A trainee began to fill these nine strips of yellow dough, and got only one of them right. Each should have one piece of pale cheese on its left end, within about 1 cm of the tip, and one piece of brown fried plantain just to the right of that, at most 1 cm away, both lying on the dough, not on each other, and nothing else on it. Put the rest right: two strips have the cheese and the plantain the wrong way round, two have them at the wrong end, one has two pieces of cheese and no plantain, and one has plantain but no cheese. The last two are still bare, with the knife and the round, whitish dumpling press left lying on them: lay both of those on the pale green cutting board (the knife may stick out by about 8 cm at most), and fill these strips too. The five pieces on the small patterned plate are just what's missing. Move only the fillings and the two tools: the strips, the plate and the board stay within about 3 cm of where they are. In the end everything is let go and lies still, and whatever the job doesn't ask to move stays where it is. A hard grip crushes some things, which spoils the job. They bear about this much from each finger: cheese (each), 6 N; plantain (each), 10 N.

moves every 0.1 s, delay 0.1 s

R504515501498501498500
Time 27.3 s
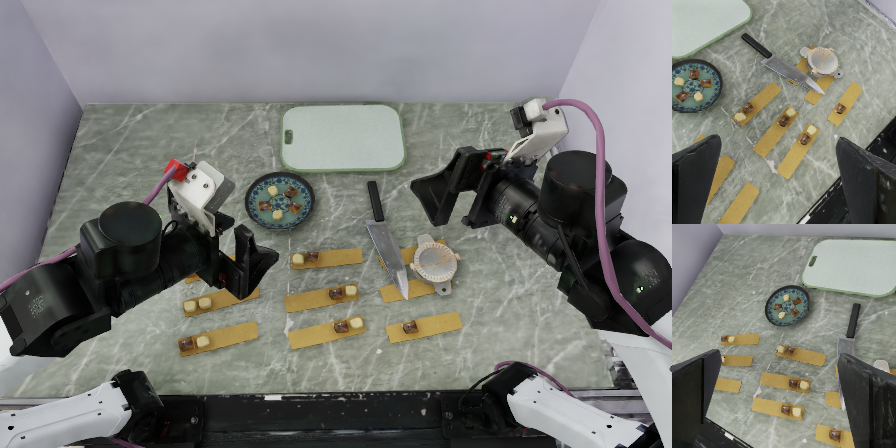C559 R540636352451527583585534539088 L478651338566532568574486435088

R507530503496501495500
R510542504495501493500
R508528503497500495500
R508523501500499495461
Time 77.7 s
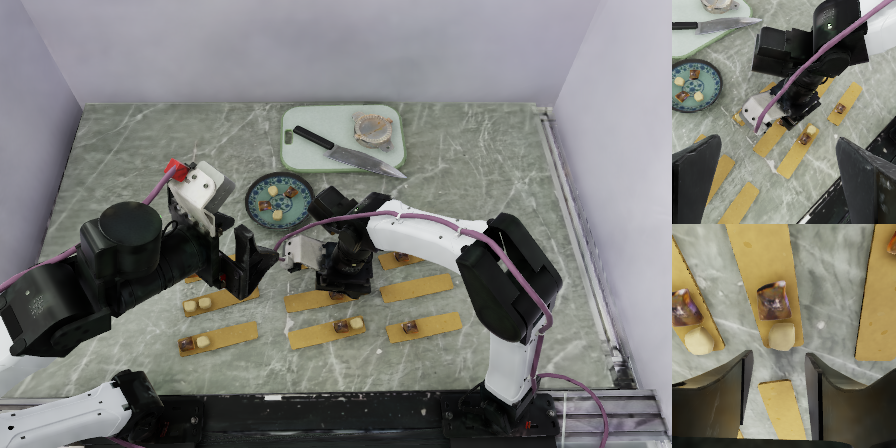C559 R514730355478598498497502600040 L478651338566532568574486435088

R498509499500494500500
R499512499499495500500
R499513499499496500500
R499511499499496500500
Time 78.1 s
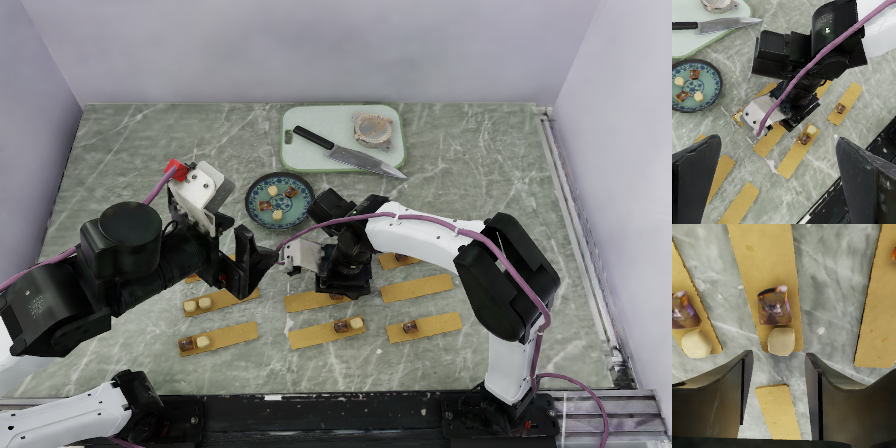C559 R514732355478598497494501600040 L478651338566532568574486435088

R499508500499497500500
R499505500
R499504499
R499503499
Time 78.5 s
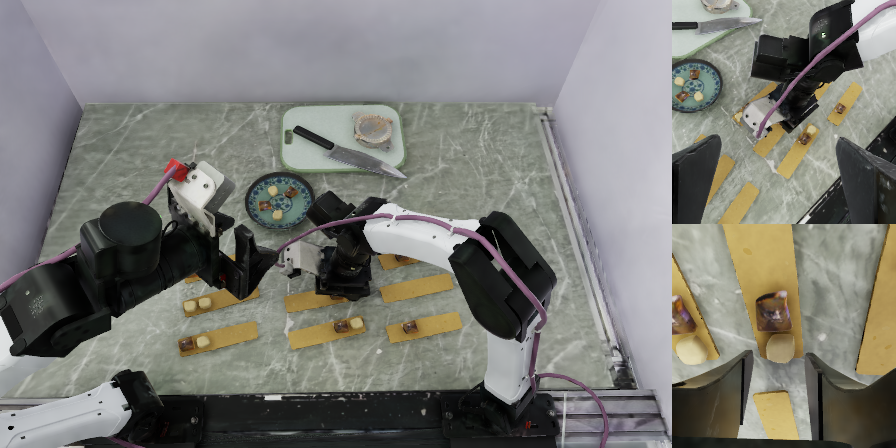C559 R514734356479598497494502600040 L478651338566532568574486435088

R499503499
R499503499
R499502499
hold
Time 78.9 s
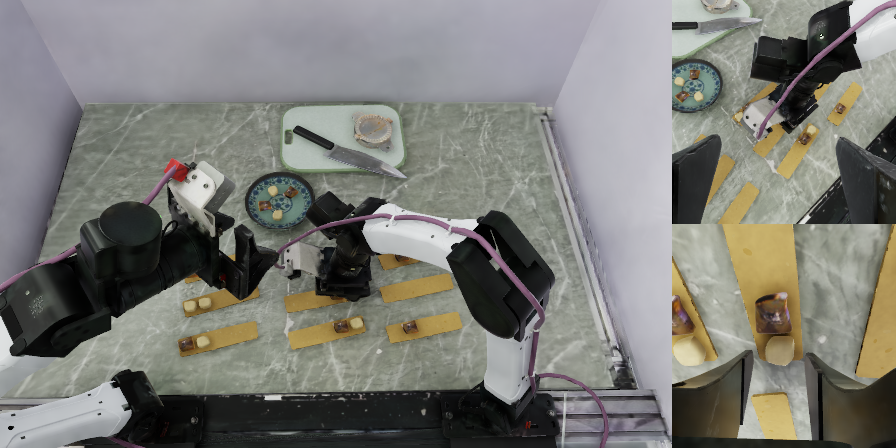C559 R514734356479598497492502600040 L478651338566532568574486435088

hold
hold
hold
hold
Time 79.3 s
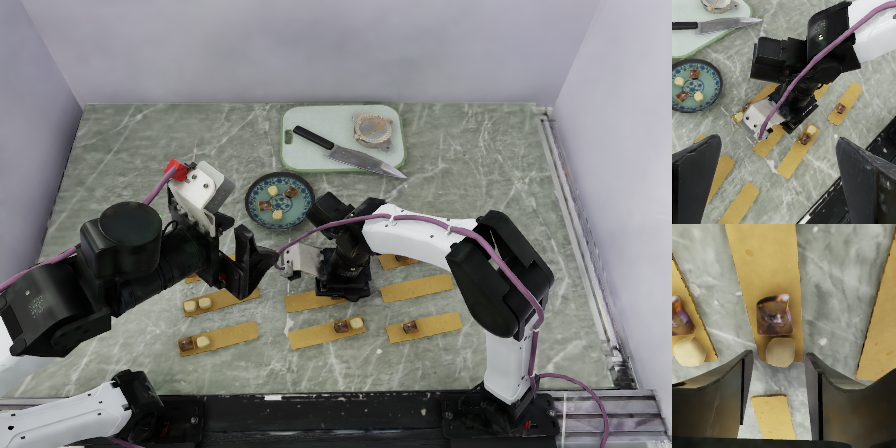C559 R513735355479598496491502600040 L478651338566532568574486435088

hold
R500499500500500501495
R500499500500500500495
R500499500501500500495
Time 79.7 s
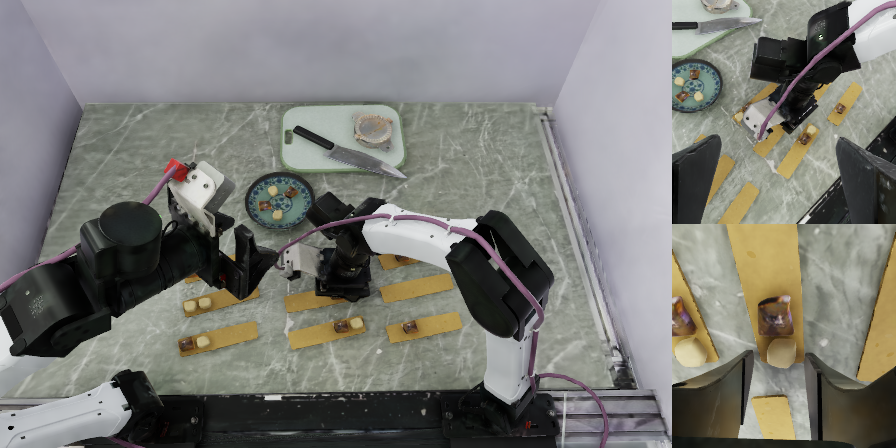C559 R513735355478598496491502600037 L478651338566532568574486435088

R501499500501500500495
R501499500501500500495
R501499500500500500495
R501499500500500500495
